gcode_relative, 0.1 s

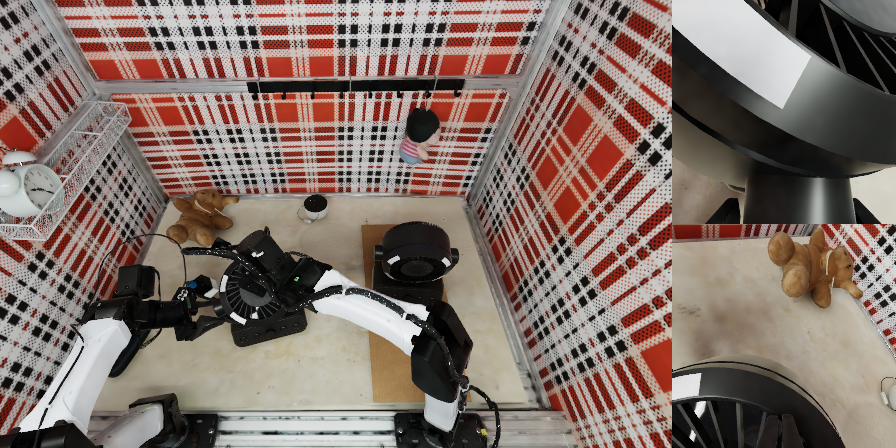R 300 134 262, 56 61 -56, 83 -44 34, 4. L 228 216 163, 34 -68 -65, -89 -46 1, 53. Camera -109 -80 902, 63 1 -77, 0 -100 -1

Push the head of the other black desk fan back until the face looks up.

T1 G91 G1 X4.3 Y1.1 Z-5.0 A-0.4 B0.5 C-0.2 S2.7
T2 G91 G1 X0.0 Y0.0 Z0.0 A0.0 B0.0 C0.0 S53.3
